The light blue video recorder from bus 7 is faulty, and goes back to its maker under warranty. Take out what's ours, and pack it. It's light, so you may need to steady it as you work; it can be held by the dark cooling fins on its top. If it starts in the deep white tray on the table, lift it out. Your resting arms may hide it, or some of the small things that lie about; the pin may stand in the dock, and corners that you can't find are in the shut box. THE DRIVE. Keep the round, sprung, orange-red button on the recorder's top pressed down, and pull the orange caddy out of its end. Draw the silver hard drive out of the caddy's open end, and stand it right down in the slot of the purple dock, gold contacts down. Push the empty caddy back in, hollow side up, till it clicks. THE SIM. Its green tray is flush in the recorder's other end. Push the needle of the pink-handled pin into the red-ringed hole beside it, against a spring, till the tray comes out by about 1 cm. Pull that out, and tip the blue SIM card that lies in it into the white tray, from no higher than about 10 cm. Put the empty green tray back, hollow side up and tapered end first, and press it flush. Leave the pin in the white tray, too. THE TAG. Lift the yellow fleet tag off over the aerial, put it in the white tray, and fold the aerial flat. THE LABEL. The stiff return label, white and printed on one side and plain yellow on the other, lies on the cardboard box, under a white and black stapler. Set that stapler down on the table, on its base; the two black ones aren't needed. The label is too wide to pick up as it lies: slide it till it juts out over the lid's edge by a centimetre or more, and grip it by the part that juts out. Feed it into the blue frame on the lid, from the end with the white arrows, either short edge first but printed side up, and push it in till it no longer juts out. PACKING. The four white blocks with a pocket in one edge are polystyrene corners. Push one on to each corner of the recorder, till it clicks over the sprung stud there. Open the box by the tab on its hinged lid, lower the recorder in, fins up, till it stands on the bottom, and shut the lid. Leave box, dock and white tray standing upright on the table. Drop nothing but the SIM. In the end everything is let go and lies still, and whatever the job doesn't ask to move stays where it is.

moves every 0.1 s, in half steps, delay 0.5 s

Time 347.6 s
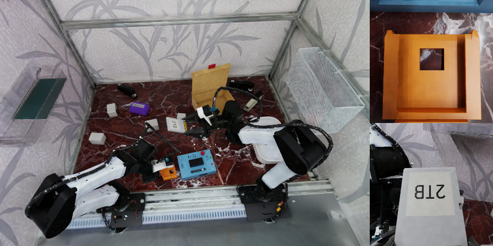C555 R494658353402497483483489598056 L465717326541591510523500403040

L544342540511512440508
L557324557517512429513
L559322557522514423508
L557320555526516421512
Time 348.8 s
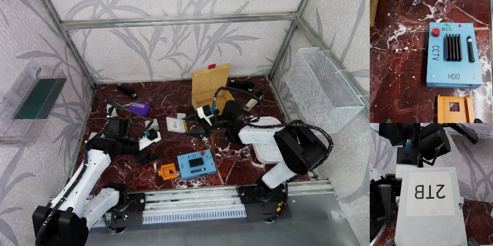C555 R494658353402496483483489598056 L469674342582553522525502403070

L544424498521518477500
L538442492517518483500
L524456493515514487500
L508464498513508489500
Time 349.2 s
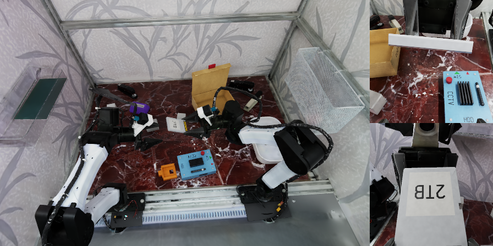C555 R494658353402496483483489598056 L471657349592531525525506403071

L506470496510508490500
L506472494510508492500
L504472494510508492500
L504474494510508494500
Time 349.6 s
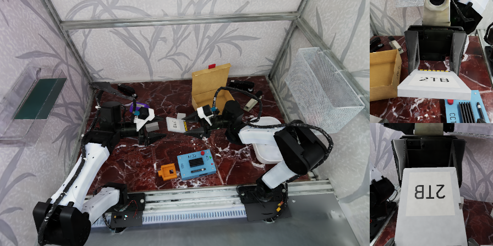C555 R494658353402496483483489598056 L476651350595524522521509403071

L502480496508506494500
L502484498506504496500
L500488500
L500494502
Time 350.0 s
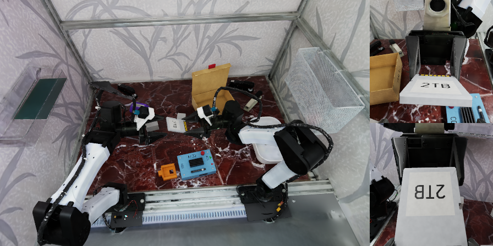C555 R494658353402496483483489598056 L477650350595522522520510403071

L498496502
L498496502
L498496502
hold
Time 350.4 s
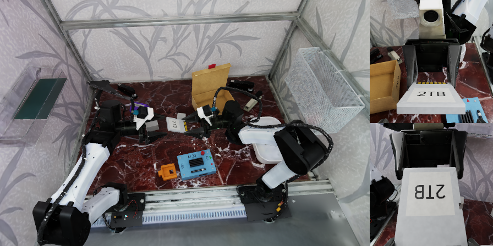C555 R494658353402496483483489598056 L477648349596519519517512402071

hold
hold
hold
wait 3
L514500509498496502500
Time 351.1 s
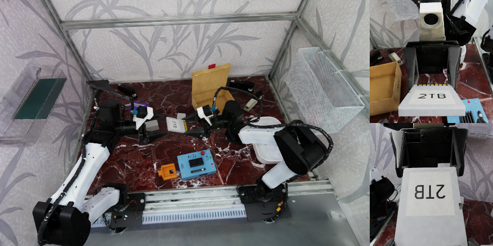C555 R494658353402496483483489598056 L477647349596518520517513402071

L527496515498492504500
L533498518500494504500
L533500518
L523504517502494500500
L519504513502496500500
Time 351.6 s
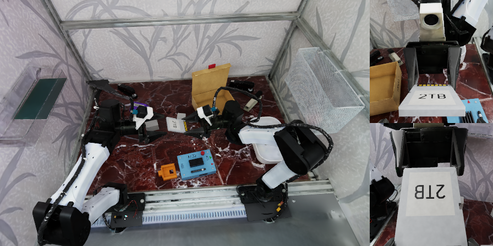C555 R494658353402496483483489598056 L477647349596518520518512402071

L514504511
L508506508
L506506508
L504506506
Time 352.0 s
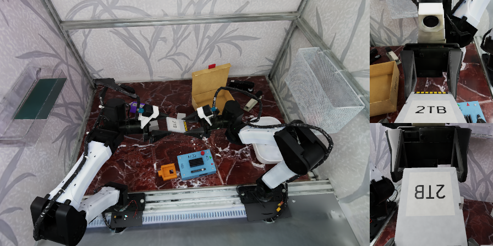C555 R494658353402496483483489598056 L482647350596521520518511402071

L504506506
L504506504
L504506504
L502508502
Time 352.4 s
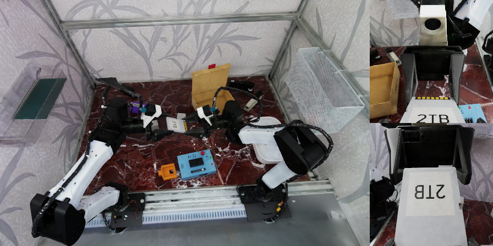C555 R494658353402496483483489598056 L483647351596520520518511402071

L502510502
L500510500
L500510498498500502460
L500506498498500500460
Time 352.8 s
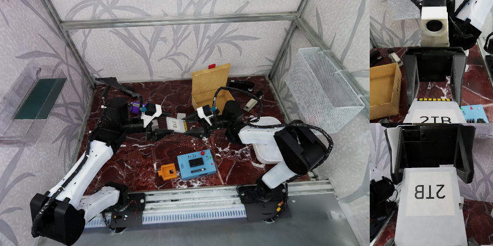C555 R494658353402496483483489598056 L484647351596520521519512403071

L500502500500500500460
L498502500498500500460
L498502500500500500460
hold
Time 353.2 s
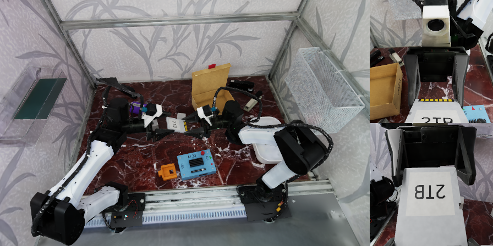C555 R494658353401496484485489598056 L484647351596520521519512403056

hold
hold
hold
R498498498502498500516
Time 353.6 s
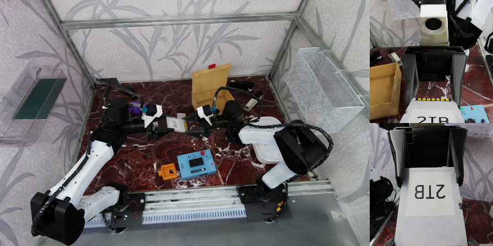C555 R494658353401497484484490598056 L484648351596520521519512403056

R498498498502498500516
R498502498498498500515
R498504502496500498500 L500496500
R522520535482526491500 L500494500
R547536566467552484500 L502494500
R534554544451570476505 L500502496498502502490
R511566519441580467505 L498510492496502504490
